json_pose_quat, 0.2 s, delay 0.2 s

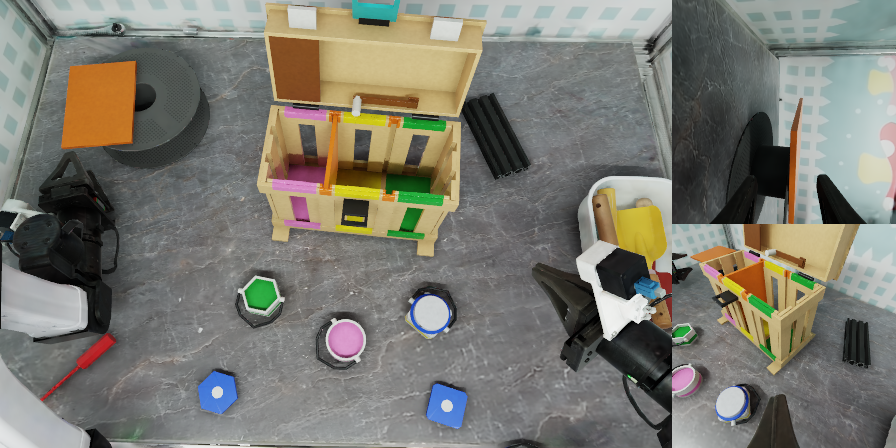R 249 -226 208, 72 57 -40, 62 -78 2, 0. L 432 414 70, 95 28 -16, 16 3 99, 42. Camera 122 1 729, 33 2 -94, 3 -100 -1
{"right": {"position": [0.249, -0.226, 0.208], "rotation": [0.175, -0.787, -0.281, -0.521], "gripper": 0.000}, "left": {"position": [0.432, 0.414, 0.070], "rotation": [0.385, 0.462, 0.606, 0.521], "gripper": 0.042}}

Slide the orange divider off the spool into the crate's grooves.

{"right": {"rotation": [0.174, -0.786, -0.282, -0.521]}, "left": {"position": [0.433, 0.418, 0.080], "rotation": [0.394, 0.445, 0.601, 0.534], "gripper": 0.041}}
